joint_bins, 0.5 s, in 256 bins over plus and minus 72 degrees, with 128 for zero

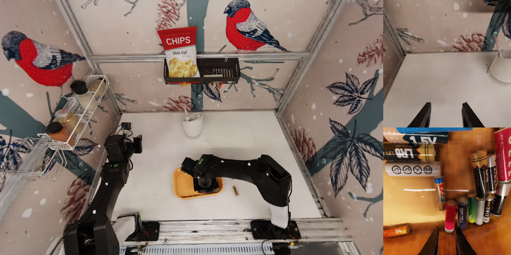R joints 62 113 78 -60 1 57, 168 -7 36, -4 -7 -100, 6 -100 7, 19. L joints 9 63 37 3 12 4, 366 323 213, 92 -6 -39, -6 -100 1, 37. Camera -109 55 858, 63 0 -77, -1 -100 -1

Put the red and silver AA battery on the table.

129 129 122 136 129 131 53 128 128 128 128 128 128 109
